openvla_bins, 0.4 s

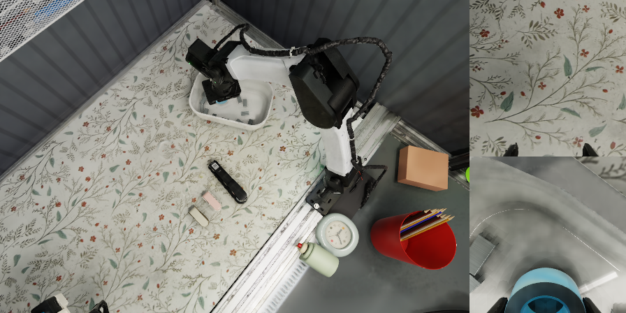R -44 -195 820, -8 6 99, 94 -32 10, 47. L -310 345 556, -30 -14 94, 80 -58 17, 47. Camera 760, 0 -27 -96

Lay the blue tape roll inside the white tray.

128 128 131 128 128 128 106 128 128 128 128 128 128 129
